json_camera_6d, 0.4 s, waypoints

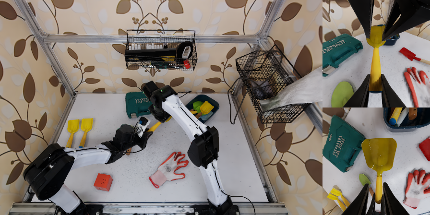R -4 46 888, 1 36 93, 72 65 -25, 30. L -62 126 892, 63 -22 75, 73 51 -46, 24. Camera 889, -1 -64 -76
{"right": {"position": [-0.004, 0.046, 0.888], "rotation": [0.696, -0.673, 0.251, 0.718, 0.648, -0.253], "gripper": 0.030}, "left": {"position": [-0.062, 0.126, 0.892], "rotation": [0.279, -0.830, -0.482, 0.728, 0.510, -0.458], "gripper": 0.024}}

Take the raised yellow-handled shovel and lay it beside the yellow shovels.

{"right": {"position": [0.141, 0.033, 0.964], "rotation": [0.663, -0.659, 0.356, 0.748, 0.605, -0.273], "gripper": 0.037}, "left": {"position": [-0.229, 0.149, 0.908], "rotation": [0.155, -0.926, -0.345, 0.936, 0.249, -0.250], "gripper": 0.000}}
